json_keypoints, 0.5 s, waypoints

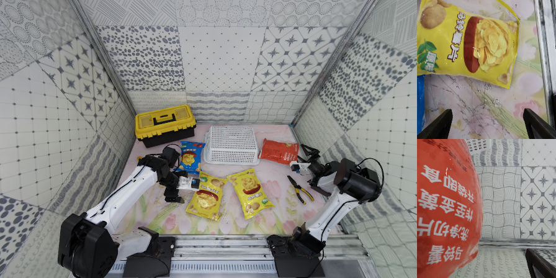R 435 -459 97, 93 37 -3, 3 3 100, 91. L 196 169 131, -6 -39 -92, -99 15 1, 86. Camera -41 61 799, 63 0 -78, 0 -100 0
{"right": {"points": [323.4, -504.1, 101.1, 433.3, -460.9, 41.8, 436.0, -457.9, 152.4]}, "left": {"points": [203.4, 216.1, 241.1, 143.5, 176.6, 131.4, 248.0, 161.2, 130.7]}}

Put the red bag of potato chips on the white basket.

{"right": {"points": [329.1, -500.5, 105.6, 438.8, -456.4, 46.5, 441.3, -453.2, 157.2]}, "left": {"points": [203.5, 216.3, 241.1, 143.2, 176.7, 131.5, 248.0, 161.2, 130.6]}}
